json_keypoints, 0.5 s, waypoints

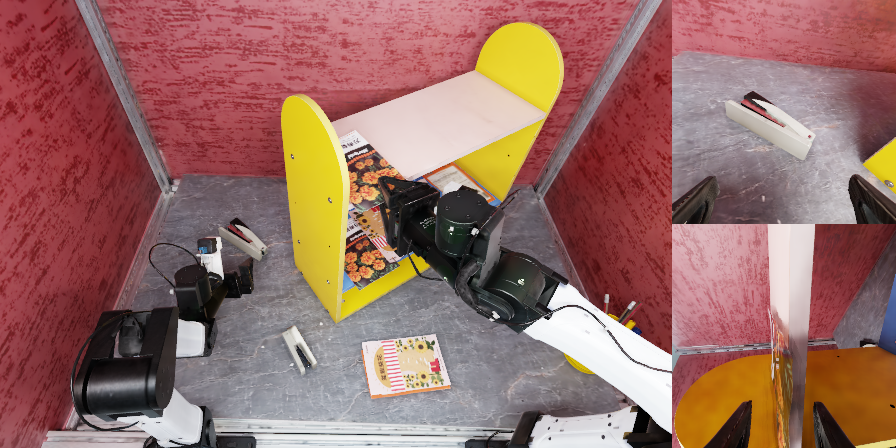R 307 -21 419, 87 47 -16, -14 -8 -99, 41. L 388 305 94, 94 -13 -32, -8 -99 15, 88. Camera -133 64 871, 64 -1 -77, 1 -100 2
{"right": {"points": [202.9, -76.9, 438.5, 311.6, -18.6, 449.2, 302.9, -23.4, 388.9]}, "left": {"points": [275.5, 320.3, 132.5, 383.4, 251.5, 101.6, 392.4, 358.3, 85.5]}}

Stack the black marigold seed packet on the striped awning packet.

{"right": {"points": [203.3, -77.9, 439.8, 311.8, -19.6, 449.8, 303.4, -24.3, 391.0]}, "left": {"points": [275.5, 320.3, 132.6, 383.5, 251.5, 101.8, 392.5, 358.4, 85.8]}}
